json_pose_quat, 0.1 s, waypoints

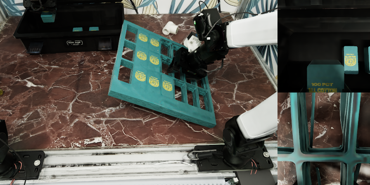R 275 -188 66, 32 41 -85, -7 -89 -45, 50. L 524 265 152, 52 5 -85, 5 -100 -3, 38. Camera -201 -38 563, 62 -3 -78, -4 -100 1
{"right": {"position": [0.275, -0.188, 0.066], "rotation": [0.225, -0.960, 0.072, -0.152], "gripper": 0.050}, "left": {"position": [0.524, 0.265, 0.152], "rotation": [0.020, -0.962, -0.022, -0.272], "gripper": 0.038}}

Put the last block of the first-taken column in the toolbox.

{"right": {"position": [0.279, -0.204, 0.049], "rotation": [0.151, -0.971, 0.069, -0.170], "gripper": 0.007}, "left": {"position": [0.540, 0.261, 0.117], "rotation": [-0.002, -0.968, 0.012, -0.250], "gripper": 0.025}}
